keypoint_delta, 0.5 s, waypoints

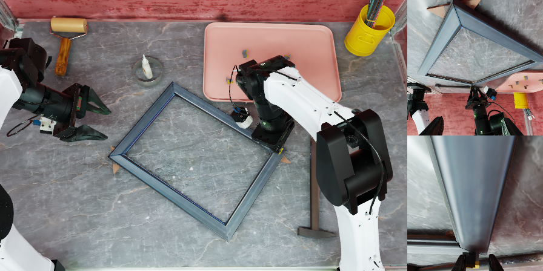R 196 800 323, 31 93 -21, 56 0 83, 17. L -208 685 325, 66 75 -1, 0 1 100, 54. Camera 836, 1 92 40, 100 -1 0

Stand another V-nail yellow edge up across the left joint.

R503441518476509513485507518 L500500500500500504500500495
